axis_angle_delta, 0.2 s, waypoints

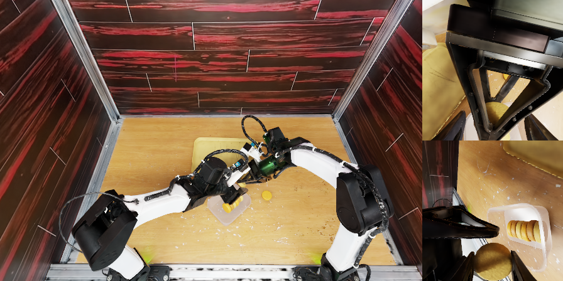R 288 -44 143, -18 78 -60, 30 -54 -79, 40. L 278 -32 141, 40 -70 -58, -87 -50 0, 64. Camera -116 57 885, 62 1 -78, 1 -100 -1

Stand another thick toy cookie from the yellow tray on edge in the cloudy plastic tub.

right position: 0.0 0.0 0.0; rotation: -0.19 0.98 -0.05 0.2; gripper: 3.4
left position: 0.0 0.0 0.0; gripper: 3.4
